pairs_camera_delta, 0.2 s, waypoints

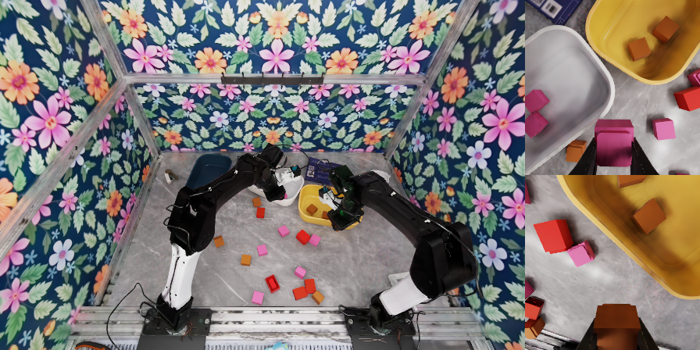R 261 172 843, -1 60 80, 85 -41 32, 31. L 65 72 920, 42 43 80, 36 72 -59, 31. Camera 875, 0 -65 -76

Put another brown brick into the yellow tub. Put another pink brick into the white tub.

R: position x=+18 y=-32 z=+22 rotation rx=+1.4 ry=-1.2 rz=-1.5 grip=-31 | L: position x=+1 y=-25 z=+21 rotation rx=-0.4 ry=-5.9 rz=-7.8 grip=-31
